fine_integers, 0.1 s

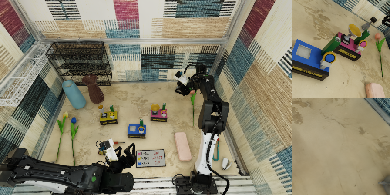R 539 -280 156, 45 58 -68, 82 -58 5, 51. L 135 33 209, 90 -29 -33, -5 -81 59, 79. Camera -116 -60 887, 62 -1 -78, -3 -100 -1
53934,-27991,15601,-23099,-12314,-10392,5116,13495,3281,20880,21591,3856,13711,7852

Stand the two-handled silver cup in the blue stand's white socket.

56272,-29908,14327,-22137,-11639,-11816,5128,13486,3289,20861,21590,3857,13712,7882
